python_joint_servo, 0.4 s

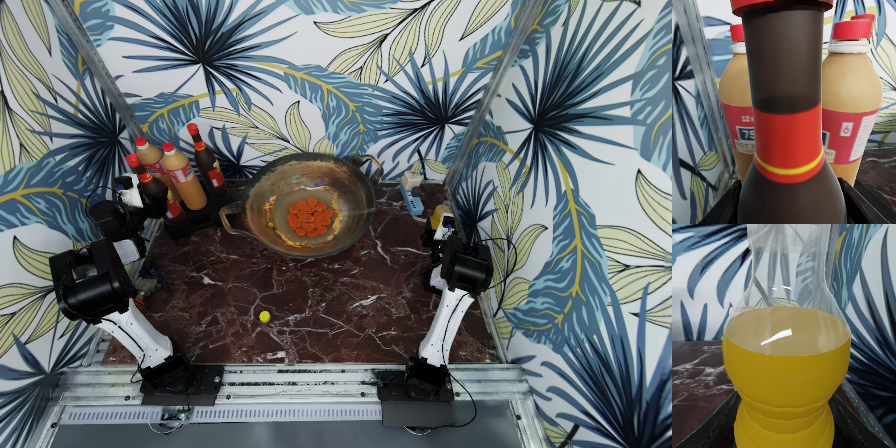R joints -20 129 45 84 -11 0, 496 -434 87, 99 -12 -1, -12 -99 1, 58. L joints 30 105 55 48 36 2, 482 475 215, 100 -9 -3, -9 -100 0, 66. Camera -128 -67 902, 59 -2 -81, 2 -100 4
right.servo_j([-0.343, 2.257, 0.793, 1.471, -0.193, -0.005])
right.gripper.move(0.058)
left.servo_j([0.528, 1.835, 0.953, 0.841, 0.621, 0.040])
left.gripper.move(0.066)

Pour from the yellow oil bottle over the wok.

right.servo_j([-0.341, 2.260, 0.792, 1.468, -0.199, 0.000])
right.gripper.move(0.017)
left.servo_j([0.529, 1.843, 0.916, 0.842, 0.622, 0.044])
left.gripper.move(0.031)
